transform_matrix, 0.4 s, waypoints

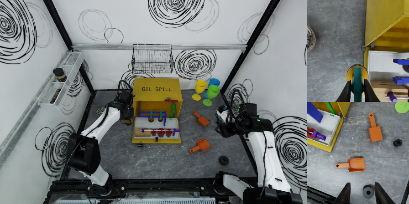R 244 -313 230, 43 17 -89, 35 -94 0, 40. L 383 215 163, 46 2 -89, 4 -100 0, 20. Camera -119 63 901, 64 -2 -77, -1 -100 1
right matrix: 0.830 0.350 0.435 0.244 0.309 -0.937 0.165 -0.313 0.465 -0.003 -0.885 0.230; gripper: 0.040
left matrix: 0.888 0.040 0.459 0.383 0.036 -0.999 0.018 0.215 0.459 0.001 -0.888 0.163; gripper: 0.020

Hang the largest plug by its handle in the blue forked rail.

right matrix: 0.829 0.352 0.435 0.244 0.310 -0.936 0.166 -0.313 0.466 -0.003 -0.885 0.231
left matrix: 0.868 0.016 0.497 0.402 0.016 -1.000 0.004 0.189 0.497 0.004 -0.868 0.171; gripper: 0.007
